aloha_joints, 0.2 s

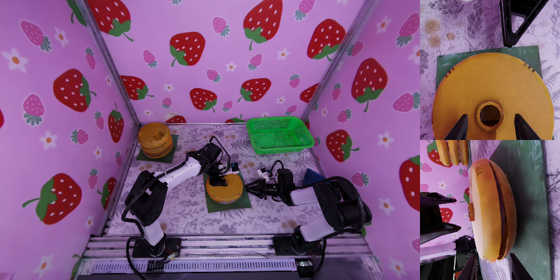R joints 10 90 18 31 -63 53, 242 -118 63, 21 93 -31, -8 -30 -95, 33. L joints -38 100 71 -37 26 45, 270 1 104, 2 -57 -82, -100 -3 0, 50. Camera -118 77 874, 64 -1 -77, -1 -100 0
[-0.657, 1.743, 1.234, -0.641, 0.452, 0.783, 0.53, 0.172, 1.579, 0.309, 0.541, -1.092, 0.927, 0.36]

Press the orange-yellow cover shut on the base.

[-0.657, 1.743, 1.234, -0.641, 0.452, 0.783, 0.54, 0.172, 1.579, 0.309, 0.541, -1.092, 0.927, 0.39]
